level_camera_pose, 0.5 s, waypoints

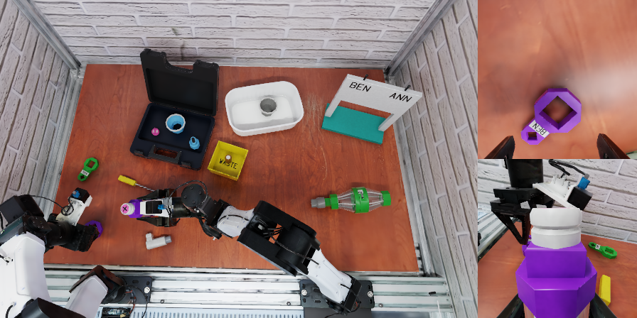R -263 815 149, -99 12 -2, -4 -18 98, 46. L -436 852 93, 4 98 17, 96 1 -29, 74. Camera 911, 1 94 34, 100 -1 0
R434704287401512498496482598046 L391713273504598517596501471074

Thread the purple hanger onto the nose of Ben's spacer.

R434704287401512498496482598001 L392717274505598517596500471074
